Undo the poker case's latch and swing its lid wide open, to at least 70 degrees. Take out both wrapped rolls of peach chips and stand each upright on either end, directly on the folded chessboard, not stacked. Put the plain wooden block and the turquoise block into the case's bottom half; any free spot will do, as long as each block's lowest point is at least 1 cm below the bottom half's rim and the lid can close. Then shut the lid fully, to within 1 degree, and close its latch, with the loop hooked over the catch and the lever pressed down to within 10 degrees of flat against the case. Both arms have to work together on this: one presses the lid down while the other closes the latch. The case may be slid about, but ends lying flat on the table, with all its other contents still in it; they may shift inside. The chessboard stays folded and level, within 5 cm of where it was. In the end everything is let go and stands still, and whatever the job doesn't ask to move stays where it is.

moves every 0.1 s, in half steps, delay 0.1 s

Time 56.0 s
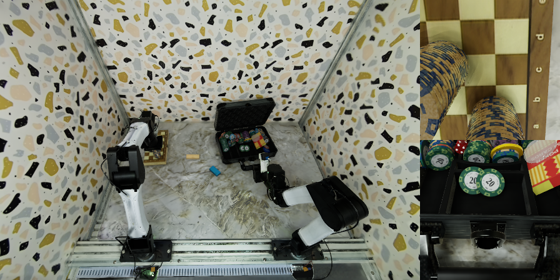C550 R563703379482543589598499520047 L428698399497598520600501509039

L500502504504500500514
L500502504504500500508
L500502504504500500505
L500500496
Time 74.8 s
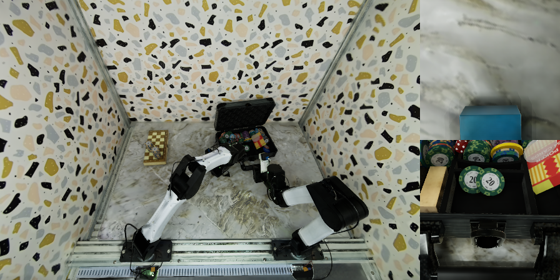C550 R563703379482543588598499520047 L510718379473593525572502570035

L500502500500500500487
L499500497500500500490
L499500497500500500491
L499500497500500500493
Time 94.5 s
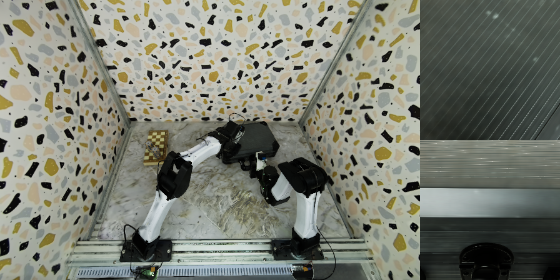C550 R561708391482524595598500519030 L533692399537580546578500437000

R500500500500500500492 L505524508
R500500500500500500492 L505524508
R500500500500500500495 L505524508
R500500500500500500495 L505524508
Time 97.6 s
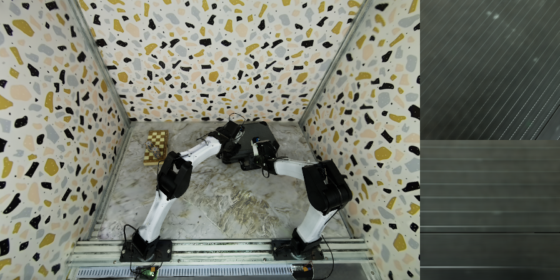C550 R560707394488574566598499519026 L533692399537580547578500438000

R499508494 L506524506
R500512496 L506524506
R500516496500500500500 L506524506
R500520496504500500500 L506524506
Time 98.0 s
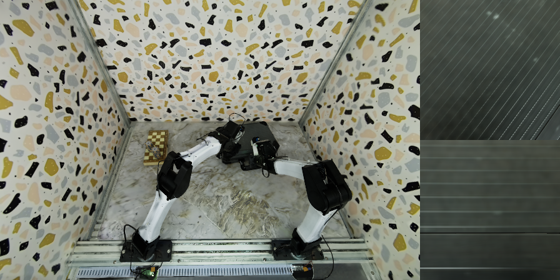C550 R560707394488575565598499519026 L533692399537580547578500438000

R498522499512500503500 L506524506
R498520503518498505500 L506524506
R499512509526500505500 L506524506
R498506511529500507500 L506524506
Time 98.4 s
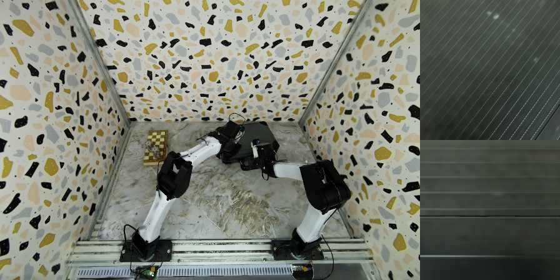C550 R560710394487571569598500519026 L533692399537580547578500438000

R497504512527500506500 L506524506
R499502513523500505500 L506524506
R498502511515500503500 L506524506
R498502511509500501500 L506524506
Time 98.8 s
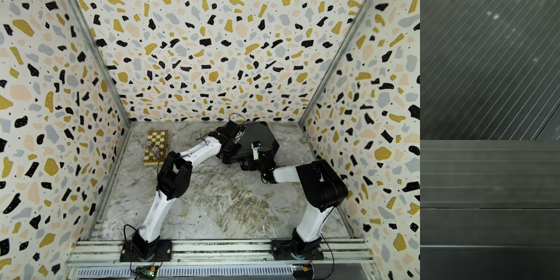C550 R560711395485562577598500519026 L533692399537580547578500438000

R497502508 L506524506
R499502509 L506524506
R499502509 L506524506
R499502509 L506524506
R497502508 L506524506
R497502508 L506524506
R499502509 L506524506
R499502509 L506524506
R499502509 L506524506
R499502509 L506524506
R499502509 L506524506
R499502509 L506524506
R497502508 L506524506
R499502509504500500521 L506524506
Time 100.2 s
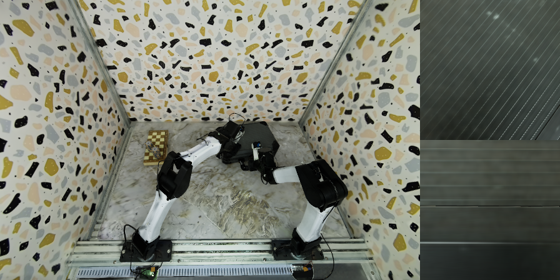C550 R560711395485561578598500519026 L533692399537580547578501438000

R499502509504500500520 L506524506
R499500509504500500513 L506524506
R497490508506500502500 L504524505
R497486508506500502500 L504524505
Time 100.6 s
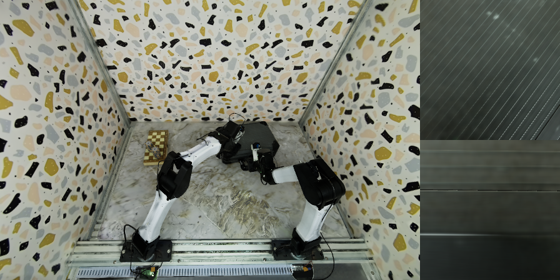C550 R560713395485562577598500519045 L533692399537580547578501438000

R497486508506500502500 L504524505
R504474483514500504500 L504524505
R507464459521500504500 L504524505
R516448424529500507500 L504524505
R520434406533500507500 L504524505
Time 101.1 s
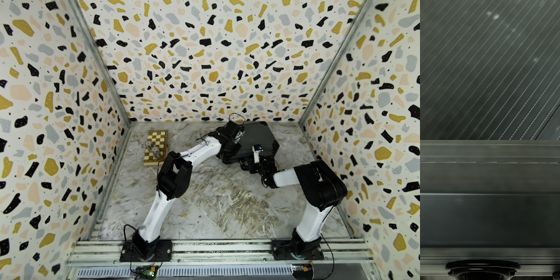C550 R561712391485558580598500518045 L533692399537580547578501438000

R513434418533500507500 L504524505
R509442439529500507500 L504524505
R503464469518500505500 L504524505
R504482483508500503500 L504524505
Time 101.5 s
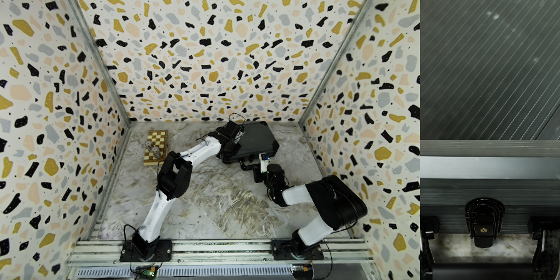C550 R564703379483543589598500519045 L533692399537580547578501438000

R501494491 L504524505
R500502488 L504524505
R500504488 L504524505
R500506488 L504524505
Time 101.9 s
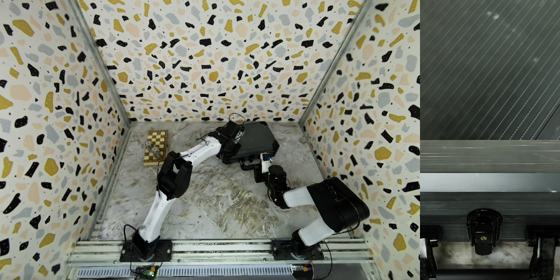C550 R564701379483539590598500518045 L533692399537580547578501438000

R500508488 L504524505
R502514489494500498500 L504524505
R502516489492500497500 L504524505
R502512494 L504524505
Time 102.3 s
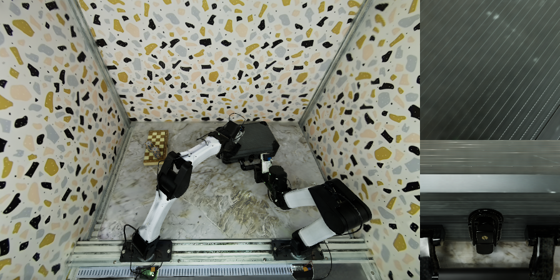C550 R564701378483540590598500519045 L533692399537580547578501438000

R499506497 L504524505
L504524505
L504524505
L504524505
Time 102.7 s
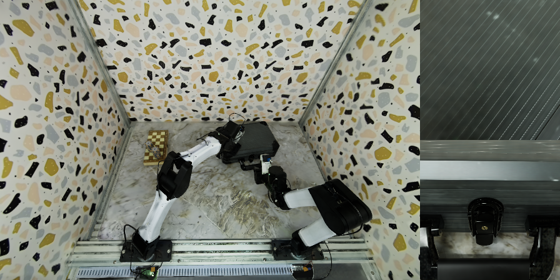C550 R564702377483542589598500519045 L533692399537580547578501438000

R501496503 L504524505
R501496503 L504524505
R501496503 L504524505
R501496503 L504524505
R501496503 L504524505
R501496503 L504524505
L504524505
L505502508
L502480511502500497500
L496444507507502493500
L489406502513504487500
L472392477518510483500
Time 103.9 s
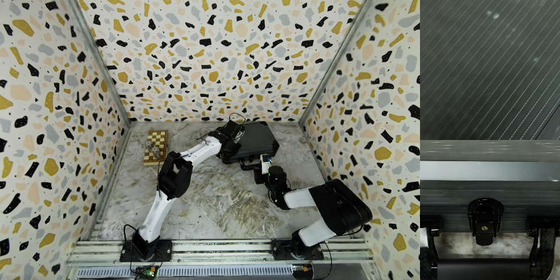C550 R564702377483542589598500519045 L533692399537581546578501438000

L457378456525516476500
L463372457531516475500
L486368481537516469500
L522354521543512463500
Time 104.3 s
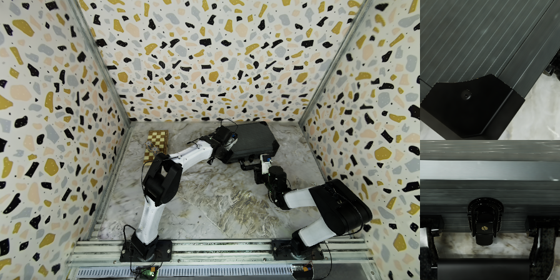C550 R564702377483542589598500519045 L521695385534586538575499434000

L542334546548510459500
L549320560552506457500
L546320561551504459500
L544322562551504459500
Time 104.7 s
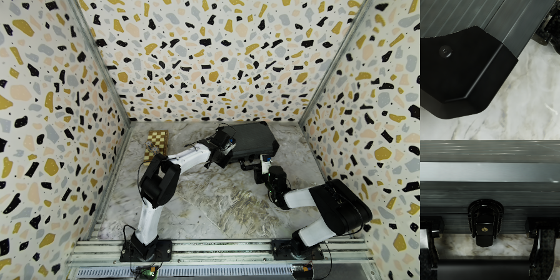C550 R564702377483542589598500519045 L520698382535587535574498432000

L545324560549504461500
L541334558548502462500
L538356551542502468500
L532396540534502474500
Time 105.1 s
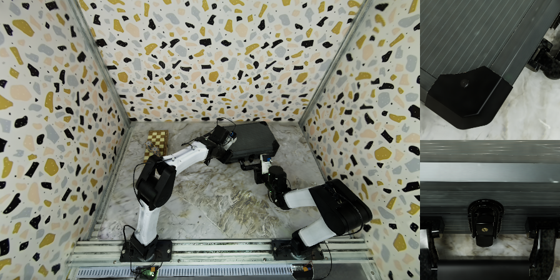C550 R564702377483542589598500519045 L522686385542580543573498431000

L522438529523500484500
L514474519514500490500
L508492513506500494500
L506498509
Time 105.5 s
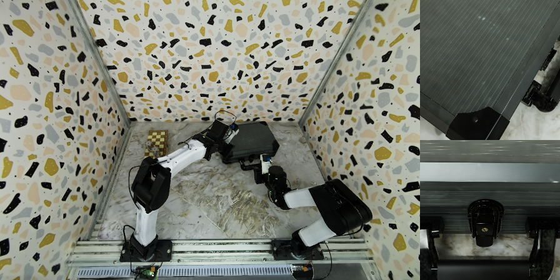C550 R564702377483542589598500519045 L525676389549571551572500431000

L502504504
L502506501
L500508500
L498510499
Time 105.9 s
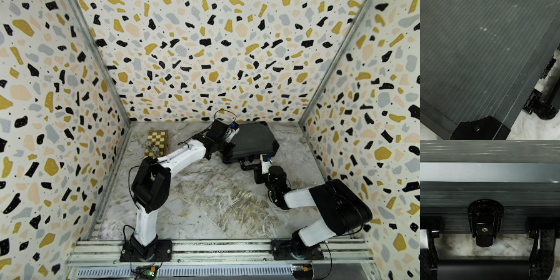C550 R564702377483542589598500519045 L525675390550569552572500431000

L498510499
L498510499
L498510499
L498510499
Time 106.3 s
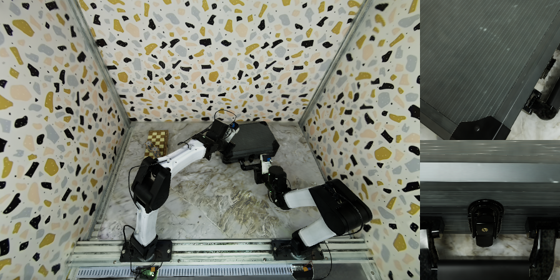C550 R564702377483542589598500519045 L525675390550569552572500431000

L499510497
L499508497
L498508499
L498508499
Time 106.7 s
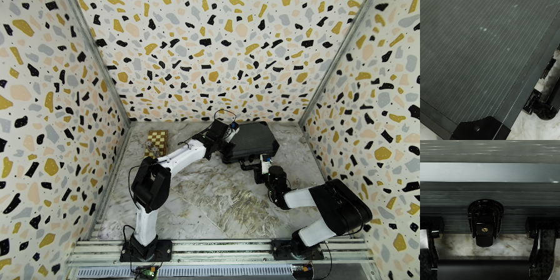C550 R564702377483542589598500519045 L525675390550569552572500431000

L499508497
L498508499
L498508499
L499508497
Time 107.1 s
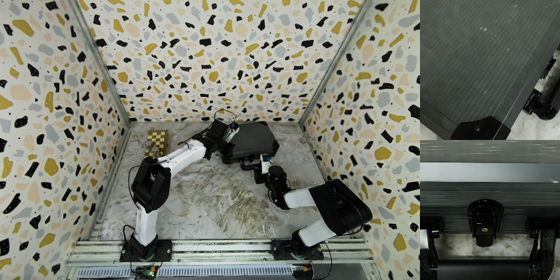C550 R564702377483542589598500519045 L525675390550569552572500431000

L499508497
L498508499
L499506497
done
